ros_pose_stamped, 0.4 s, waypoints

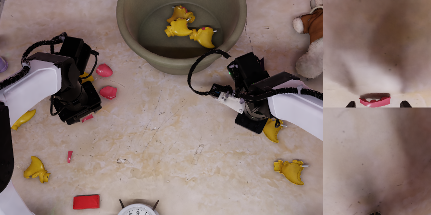R 322 -196 25, 22 -14 -96, 85 -46 26, 3. L 323 236 25, 0 -1 -100, 51 -86 1, 44. Camera -7 -1 850, 39 4 -92, 2 -100 -4
right_pose: {position: {x: 0.3220, y: -0.1961, z: 0.0255}, orientation: {x: 0.851, y: 0.508, z: 0.061, w: 0.118}}
right_gripper: {position: 0.0027}
left_pose: {position: {x: 0.3228, y: 0.2357, z: 0.0250}, orientation: {x: 0.964, y: 0.267, z: 0.000, w: 0.006}}
left_gripper: {position: 0.0440}

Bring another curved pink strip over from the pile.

right_pose: {position: {x: 0.3217, y: -0.1954, z: 0.0255}, orientation: {x: 0.849, y: 0.512, z: 0.062, w: 0.117}}
right_gripper: {position: 0.0000}
left_pose: {position: {x: 0.3177, y: 0.2358, z: 0.0115}, orientation: {x: 0.966, y: 0.259, z: -0.008, w: 0.001}}
left_gripper: {position: 0.0437}
